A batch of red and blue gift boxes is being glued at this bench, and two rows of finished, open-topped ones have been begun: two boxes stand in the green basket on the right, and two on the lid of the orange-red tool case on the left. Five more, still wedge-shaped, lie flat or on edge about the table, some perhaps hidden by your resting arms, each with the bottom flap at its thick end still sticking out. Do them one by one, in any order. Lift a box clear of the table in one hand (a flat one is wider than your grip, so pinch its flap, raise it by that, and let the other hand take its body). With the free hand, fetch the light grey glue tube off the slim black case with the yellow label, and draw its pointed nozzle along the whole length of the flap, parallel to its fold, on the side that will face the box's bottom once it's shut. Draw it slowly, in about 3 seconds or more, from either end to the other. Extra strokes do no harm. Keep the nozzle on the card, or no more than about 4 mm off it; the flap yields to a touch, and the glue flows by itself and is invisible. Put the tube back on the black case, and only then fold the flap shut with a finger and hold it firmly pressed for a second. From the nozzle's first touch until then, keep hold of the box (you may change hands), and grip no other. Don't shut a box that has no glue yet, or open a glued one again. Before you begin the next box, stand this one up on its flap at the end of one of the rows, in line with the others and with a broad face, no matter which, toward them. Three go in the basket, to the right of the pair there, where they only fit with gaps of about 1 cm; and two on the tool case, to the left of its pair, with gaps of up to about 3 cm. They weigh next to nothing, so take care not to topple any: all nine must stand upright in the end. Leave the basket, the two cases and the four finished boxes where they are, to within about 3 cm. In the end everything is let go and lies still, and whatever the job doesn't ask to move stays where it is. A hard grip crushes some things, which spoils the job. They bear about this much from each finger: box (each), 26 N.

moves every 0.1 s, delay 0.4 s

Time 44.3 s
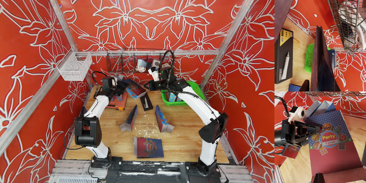C548 R510636392424548544565552556000 L482654410565536567540409510027

R497502498 L501501501
R499502499
hold
hold
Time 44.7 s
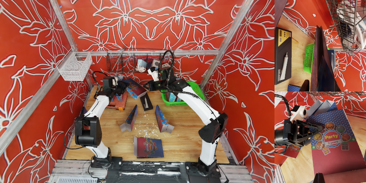C548 R509636391423548543564552557000 L483653410566535567540409508027

hold
hold
R499504499
R497507499
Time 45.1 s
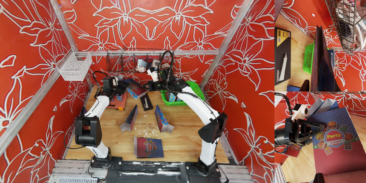C548 R509637391423548542564552557000 L484653410566534567539408508027

R494514497
R491515497501500502500
R492513496503500503500
R495505495505501504500
R501498492506501504500
R506492489507501504500
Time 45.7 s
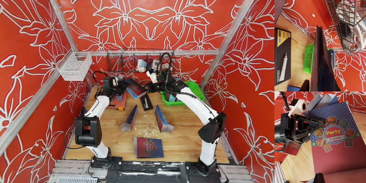C548 R507644389423551539564553556000 L484653410566534567540409508027

R508489488508502504500
R507491488508502504500
R503496491508502504500
R500500493507502504500
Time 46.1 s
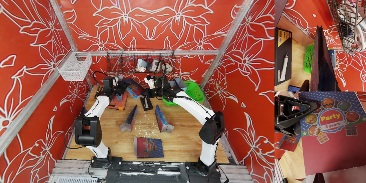C548 R506653387423553537564555554000 L484654410566535567540409508027

R497501497507502504500
R494500500507502504500
R493495503509504506500
R492492506511505508500
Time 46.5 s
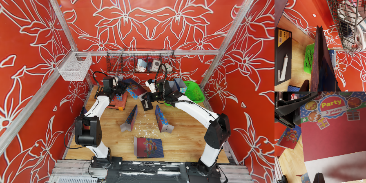C548 R507658382423552537563554556000 L484654410566535567540409508027

R495490507513507512500
R497484508516509516500
R499478508519511519500
R499468509521512522500
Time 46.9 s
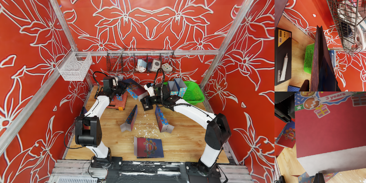C548 R504663381422550538562555556000 L484654410566535567540409508027

R499461509523512523500
R500458510524512524500
R501459510524512524500
R502463509523513524500
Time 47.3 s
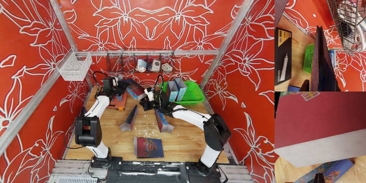C548 R503670381421541545561556556000 L484654410566535567540409508027

R502470509521513524500
R503477509520513523500
R504479508518512521500
R506478507516511520500
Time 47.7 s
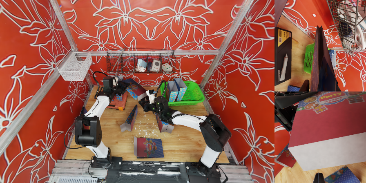C548 R501666381420519557556556561000 L484654410566535567540409508027

R507477505513509516500
R508479504510507512500
R507483504507506508500
R506488504504505506500
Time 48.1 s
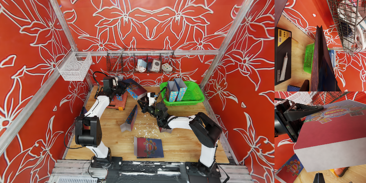C548 R499665383424495565552555565000 L484654410566535567539409508027

R504489504503504505500
R503490505503504504500
R500489508503504504500
R497487511503504504500
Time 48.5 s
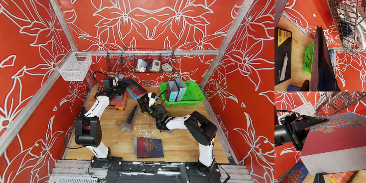C548 R499663384427485566550555567000 L484654410566535567540409508027

R495486513503503504500
R495485513502503503500 L504500498
R497486510502503503500 L506502496499503499500
R498486508502502503500 L508504494498503499500
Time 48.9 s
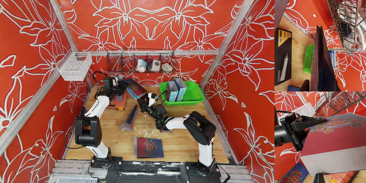C548 R499663384427485567550555567000 L483654411565535567540409508027

R499487506502502503500 L509505493497504498500
R499487506502502503500 L509506493496504498500
R499487505503502503500 L509506493496504498500
R499487505503502503500 L509506493496504498500
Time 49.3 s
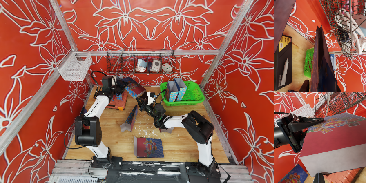C548 R497662387428484568550555566000 L481652412563533570541409507027

R499487505503502503500 L509506493496504498500
R499487505502501503500 L509506493496504498500
R499486505503501503500 L509506493496504498500
R499487505503502503500 L509506493496504498500
R499486505503502503500 L509506493496504498500
R499486505502502503500 L509506493496504498500
R499486504503501503500 L509506492496504498500
R499486504503501503500 L509506492496504498500
R504488500503501503500 L509506492496504498500
R508490496503502503500 L509506492496504498500
R516493488502502503500 L509506492496504498500
R521495483502502503500 L509506493496504498500
R521494483502502503500 L505504495497503498500
R519485485504501504500 L496501502
R518480486505501505500 L488500508502495501500
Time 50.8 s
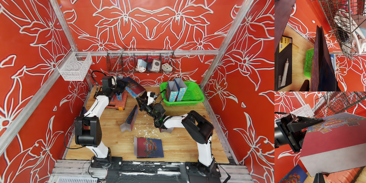C548 R498663386428484568550556566000 L482653412564534569541409507027

R517480487505502505500 L488499509502494502500
R516480489505502505500 L489499509503494502500
R514482490505502505500 L489498508503495502500
R513482491505502505500 L491498507503496501500
